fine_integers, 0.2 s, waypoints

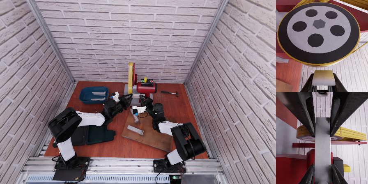R 387 -114 214, 82 57 -1, 0 1 100, 27. L 393 -41 213, 78 -63 0, 1 1 100, 27. Camera -132 -80 887, 65 -1 -76, 2 -100 3
38679,-11395,21403,8563,16455,16311,2692,39252,-4112,21340,14527,7056,6781,2705

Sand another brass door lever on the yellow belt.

36693,-11936,21638,10129,14791,14907,0,38430,-4635,21804,14750,5350,5517,2514
